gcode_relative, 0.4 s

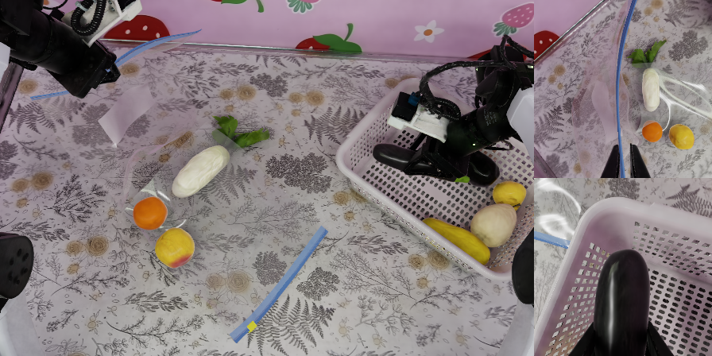R 413 -236 132, 6 51 -86, 95 -29 -11, 36. L 420 229 311, 40 -29 -87, -66 -75 -5, 8. Camera -17 4 839, 48 0 -88, 5 -100 2

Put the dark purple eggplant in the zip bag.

T1 G91 G1 X0.1 Y-0.2 Z0.8 A0.1 B0.6 C0.3 S0.0
T2 G91 G1 X0.0 Y0.0 Z0.0 A0.0 B0.0 C0.0 S0.0
